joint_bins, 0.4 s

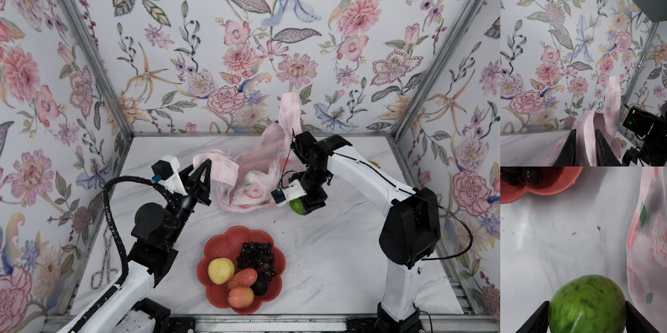R joints 29 112 101 -75 -7 -83, 327 -96 134, -1 16 -99, 93 37 5, 69. L joints -24 49 28 37 2 -19, 300 169 350, 87 -41 28, -49 -82 30, 18. Camera -135 59 868, 64 0 -77, 0 -100 0

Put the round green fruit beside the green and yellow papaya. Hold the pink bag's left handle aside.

104 134 133 124 131 113 75 132 125 123 134 131 123 0
